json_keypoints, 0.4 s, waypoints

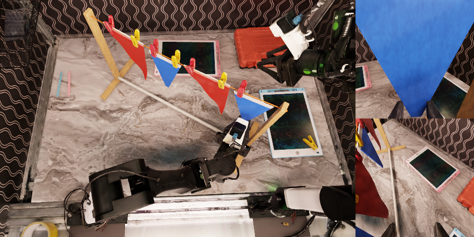R 337 -204 368, 52 58 -62, 71 -70 -6, 42. L 238 -175 194, 84 -54 0, -54 -84 9, 27. Camera -7 29 866, 37 -1 -93, -4 -100 -1
{"right": {"points": [273.7, -273.8, 442.3, 314.7, -182.3, 369.5, 358.5, -225.8, 365.7]}, "left": {"points": [137.5, -109.8, 194.7, 225.9, -194.3, 196.3, 251.1, -155.0, 191.9]}}

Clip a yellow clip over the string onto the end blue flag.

{"right": {"points": [315.9, -326.8, 368.4, 343.1, -265.3, 264.3, 377.7, -316.8, 261.4]}, "left": {"points": [137.5, -109.8, 194.7, 227.6, -191.6, 196.1, 249.4, -157.7, 192.3]}}
